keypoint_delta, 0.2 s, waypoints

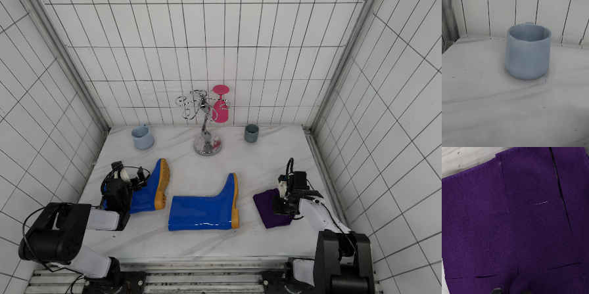R 223 835 379, -21 93 32, 98 21 3, 10. L -385 766 506, -19 23 95, 98 -4 21, 93. Camera 882, 0 77 64, 100 0 0

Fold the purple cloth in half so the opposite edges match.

R503500499507500505486497503 L500500500
